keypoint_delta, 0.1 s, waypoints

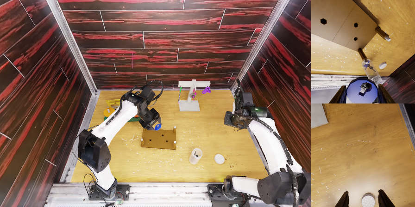R 393 670 417, 13 90 42, 95 1 -32, 40. L 1 683 402, 47 88 -3, 73 -37 57, 39. Camera 885, -1 77 63, 100 1 0

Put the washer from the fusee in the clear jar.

R500500500497501501505501498 L520503494480510467538481509
